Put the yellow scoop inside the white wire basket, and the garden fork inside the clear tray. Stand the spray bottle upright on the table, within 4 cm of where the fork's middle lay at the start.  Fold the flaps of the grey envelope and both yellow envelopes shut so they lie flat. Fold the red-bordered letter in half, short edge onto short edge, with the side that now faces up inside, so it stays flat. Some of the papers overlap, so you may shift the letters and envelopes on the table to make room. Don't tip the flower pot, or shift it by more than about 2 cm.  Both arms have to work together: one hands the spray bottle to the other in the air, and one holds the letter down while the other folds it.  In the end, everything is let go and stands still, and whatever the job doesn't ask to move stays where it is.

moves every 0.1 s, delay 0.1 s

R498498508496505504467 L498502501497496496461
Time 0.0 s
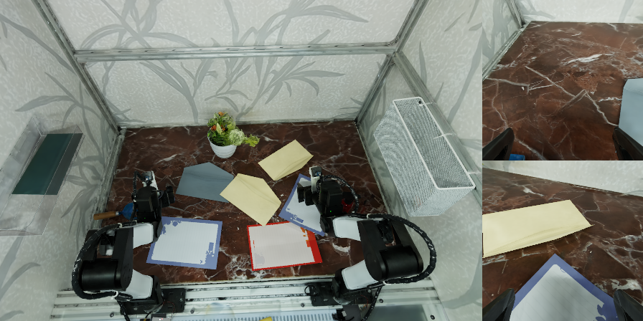C556 R566730376490548587598489517095 L414730371476548584597507523095

R495497515491511508467 L497503503494491492461
R494494523488516512482 L495503505493487489478
R494494524486519513500 L493500507493484488500
R498502518483522513500 L492502504492483487500
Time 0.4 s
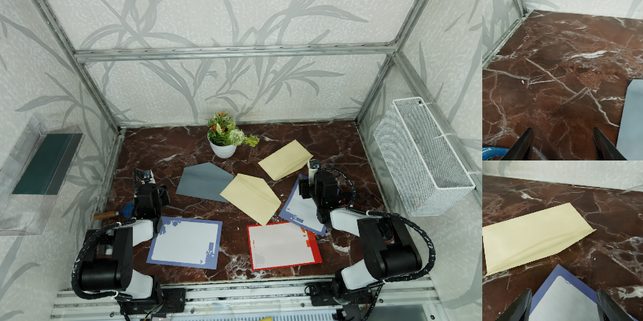C556 R563726383493553584600498509063 L414731372474555580595500531056

R499507513481524513500 L492506500490482487500
R498508510481526512500 L491506497489481488500
R498506509482527511500 L492505496489481488500
R498505506484528509500 L492503494489480489500
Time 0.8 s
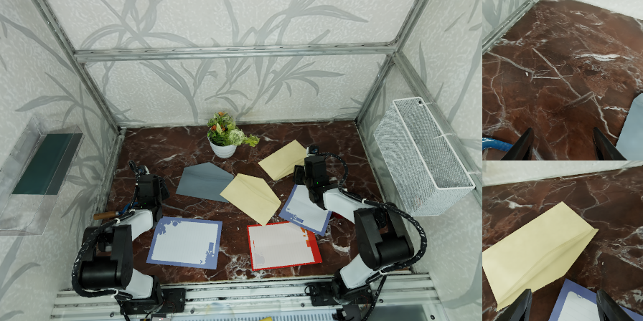C556 R560725389501564577599509491063 L412731373471563572590492544056

R499505504484529508500 L491501492489479490500
R499505501486530506500 L491500489489479491500
R499504499487531504500 L491498487489478492500
R500503496488531501500 L491497485489478493500
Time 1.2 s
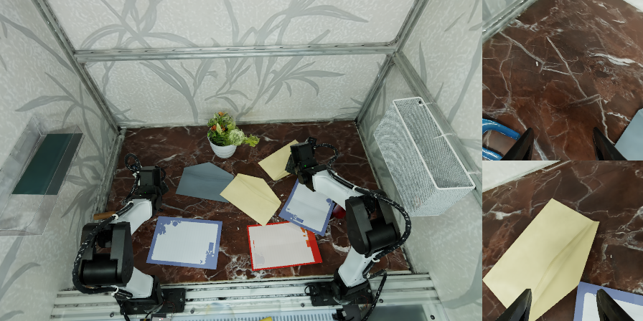C556 R555725394514575564592514464063 L411730372466574559578486561056

R500501494490532499500 L491495483489477494500
R501500491492533497500 L490492481490477495500
R502500488493533495500 L489490479490476497500
R504504487495533493500 L489487476490476498500
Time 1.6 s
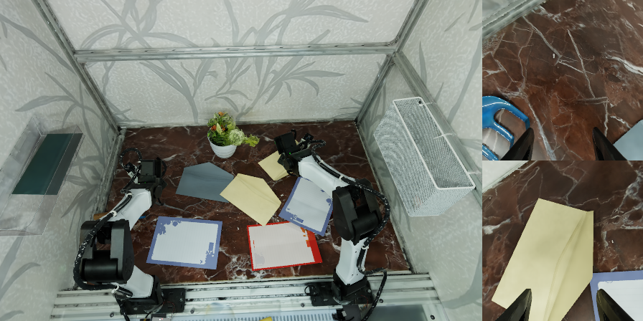C556 R550724396528580553579512440063 L410728369462580546563486576056

R507507486497533491500 L489486475489476499500
R514519489498526491500 L489483472489476500500
R519525492498519492500 L489482471490477501500
R520521494499513493500 L490487474491482502500
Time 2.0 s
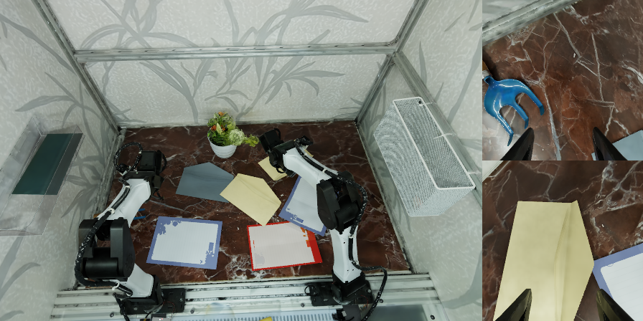C556 R549728396541580544564509424063 L409723366458584534547489587056

R517517498500508494500 L490488475492484503500
R518516500500506494500 L491489478492486504500
R518517502500504495500 L491487481493487504500
R517518501500504495500 L492486484494488504500
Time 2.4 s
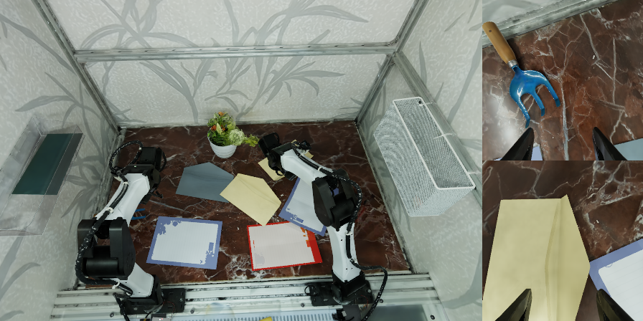C556 R551733396545579541560508420063 L408719360455586522533494594056

R515516501500503495500 L493488485495490504500
R513514501500502495500 L493491486495492504500
R513512501499502495500 L494492488496494505500
R514513500499502495500 L494492490496495505500
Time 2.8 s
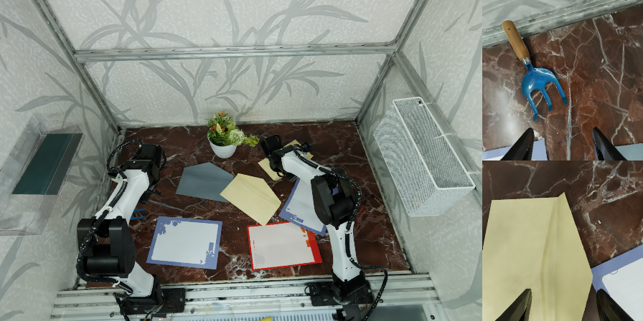C556 R552737397545579541558509419063 L407717358453587516526496596056

R514513499498502494500 L494492492497495505500
R513512498498501494500 L494492493497496504500
R511509498498501494500 L494493494497497504500
R511506497498501494500 L494493495497498504500
